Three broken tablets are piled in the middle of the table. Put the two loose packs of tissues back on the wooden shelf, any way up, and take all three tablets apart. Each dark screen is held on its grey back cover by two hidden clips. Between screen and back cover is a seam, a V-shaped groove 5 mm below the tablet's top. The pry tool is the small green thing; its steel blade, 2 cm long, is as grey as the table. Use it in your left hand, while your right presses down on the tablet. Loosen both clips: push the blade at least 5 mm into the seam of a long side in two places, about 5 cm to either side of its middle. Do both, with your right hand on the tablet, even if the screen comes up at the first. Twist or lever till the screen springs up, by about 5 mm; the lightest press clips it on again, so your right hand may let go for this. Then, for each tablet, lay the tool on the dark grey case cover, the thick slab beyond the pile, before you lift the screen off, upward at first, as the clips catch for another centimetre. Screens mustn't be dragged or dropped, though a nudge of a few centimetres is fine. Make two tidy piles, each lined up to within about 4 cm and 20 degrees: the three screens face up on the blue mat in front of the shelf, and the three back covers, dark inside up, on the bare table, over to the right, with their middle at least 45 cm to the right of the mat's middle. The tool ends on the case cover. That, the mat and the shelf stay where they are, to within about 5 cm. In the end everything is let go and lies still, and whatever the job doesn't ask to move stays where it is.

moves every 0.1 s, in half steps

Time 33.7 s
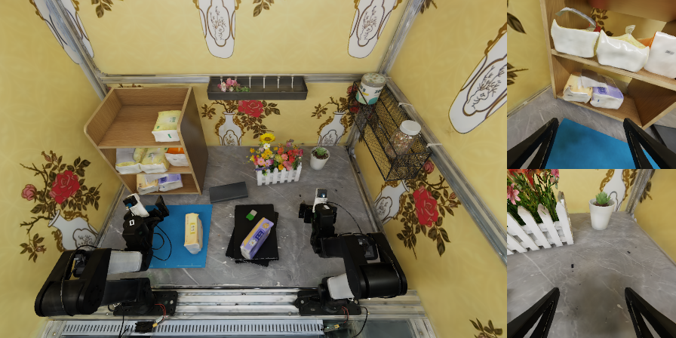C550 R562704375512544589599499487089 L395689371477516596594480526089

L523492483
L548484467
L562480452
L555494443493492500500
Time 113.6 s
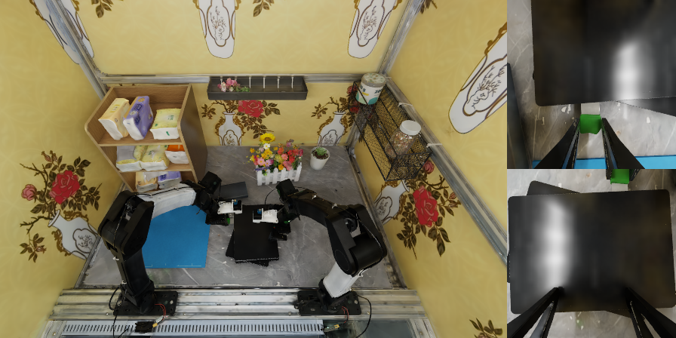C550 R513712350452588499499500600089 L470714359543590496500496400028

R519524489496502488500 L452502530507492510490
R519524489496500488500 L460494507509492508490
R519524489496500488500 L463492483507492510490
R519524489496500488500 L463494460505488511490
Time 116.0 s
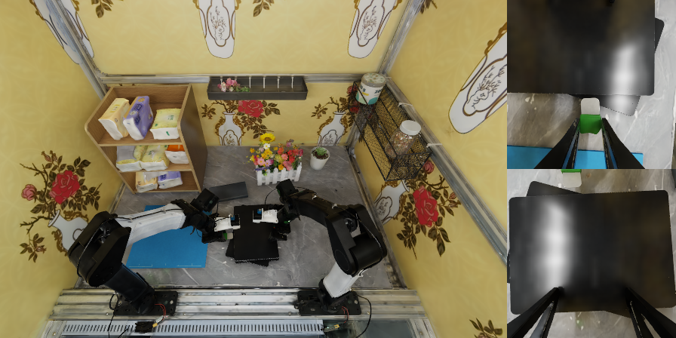C550 R513712350452588499499500600089 L470711342544590501509497400028

R519524489496500488500 L480512517505494511490
R519524489496500488500 L488506511504496505490
R519524489496500488500 L493504508
R519524489496500488500 L497502502
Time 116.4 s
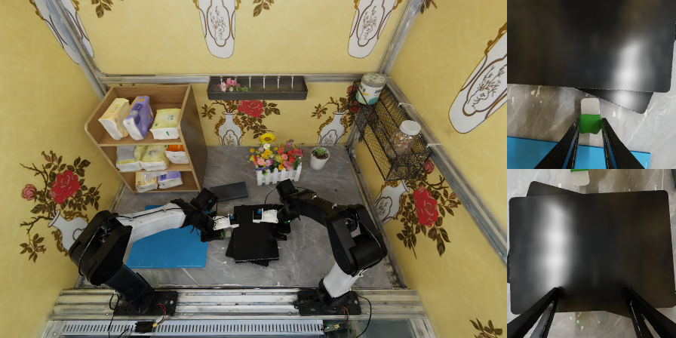C550 R513712350452588499499500600089 L467713344540592504512499401028

R519524489496500488500
R519524489496500488500
R519524489496500488500 L502500496
R519524489496500488500 L502500496
R519524489496500488500
R519524489496500488500
R519524489496500488500
R519524489496500488500
R519524489496500488500
R517524490496500488500 L507500490500504500490
R516526491496500488500 L515500484500508500490
R516526491496500488500 L519498479500510500490
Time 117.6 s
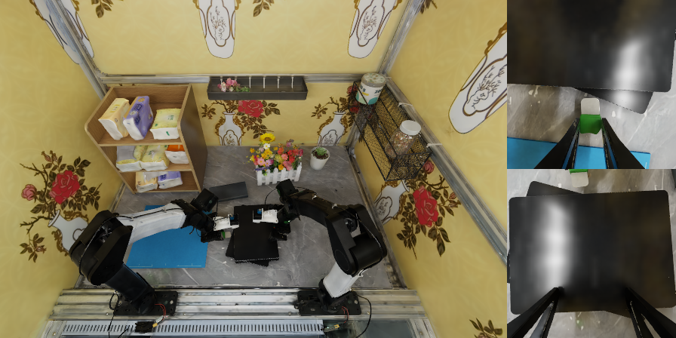C550 R513712350452588499499500600089 L468713343539592504511499401028

R516526491496500488500 L522498476500512500490
R516526491496500488500 L519498479500510500490
R516526491496500488500 L517498483500508500490
R516526491496500488500 L515498484500508500490
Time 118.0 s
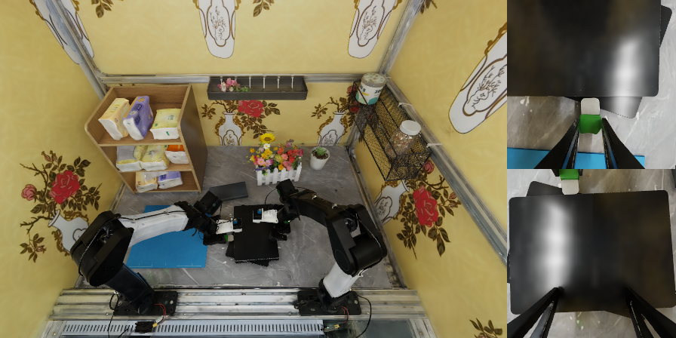C550 R513712350452588499499500600089 L470713340539592502506499400028

R516526491496500488500 L515498484500508500490
R516526491496500488500 L512498486500506500490
R516526491496500488500 L508498491
R516526491496500488500 L514494492499500498490
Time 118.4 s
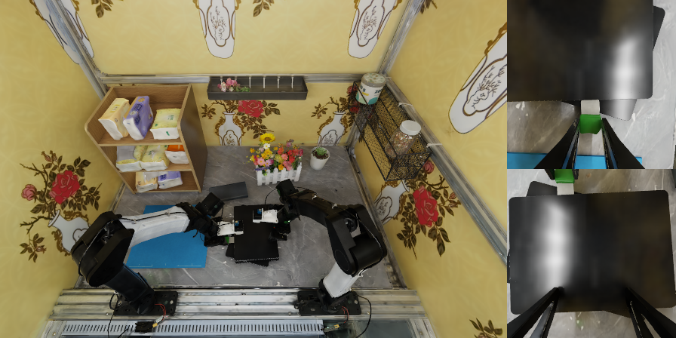C550 R513712350452588499499500600089 L471713339539592501504499400028

R516526491496500488500 L522492489499498498490
R516526491496502488500 L527492485500496497490
R516526491496500488500 L529488486500494497490
R516526491496500488500 L529488482502496496490
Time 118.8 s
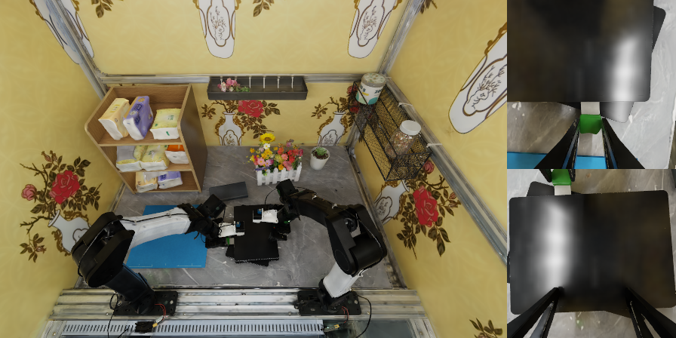C550 R513712350452588499499500600089 L472713338537593502507499400028

R516526491496500488500 L527488475
R516526491496500488500 L528488470500502493490
R516526491496500488500 L530490466498504491490
R516526491496500488500 L528490464497506490490
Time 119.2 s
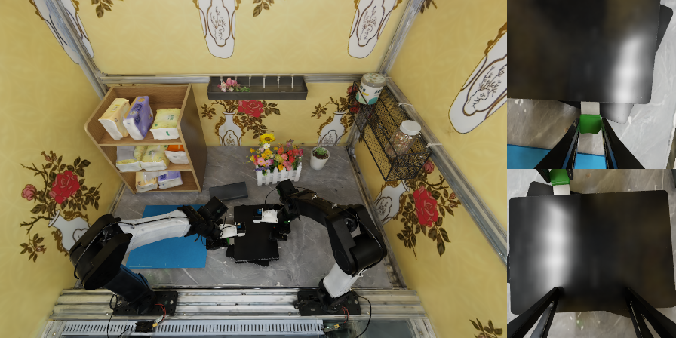C550 R513712350452588499499500600089 L472713337535594506510502401028

R516526491496500488500 L528490467495506489490
R516526491496500488500 L528490467493508488490
R516526491496502488500 L525492474492510489490
R516526491496502488500 L522496479495510489490
